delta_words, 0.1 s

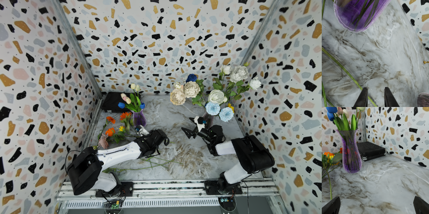R 179 721 468, -79 3 62, 62 1 79, 93. L -44 756 412, 1 62 78, 61 -62 49, 18. Camera 881, 1 76 64, 100 -1 0

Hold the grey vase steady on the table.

R right 27 down 7 near 11 tipaway 1 cw 2 open 1 L right 22 up 15 away 13 tipaway 7 cw 3 tipleft 1 close 1
